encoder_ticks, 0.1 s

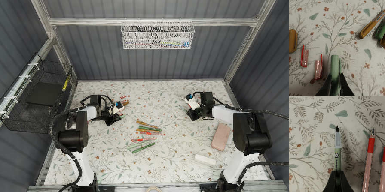R joints 3 106 61 -14 -16 -21, 424 -225 34, 47 32 -82, 51 -86 -4, 10. L joints 3 111 64 -22 41 58, 403 213 32, 30 -64 -71, -90 -43 1, 15. Camera -134 61 877, 64 -1 -77, -2 -100 -1
2086,3251,2741,1886,1866,1804,10,2077,3312,2776,1802,2518,2713,15

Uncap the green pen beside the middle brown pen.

2074,3257,2683,2050,1947,1920,0,2086,3337,2747,1895,2525,2654,0
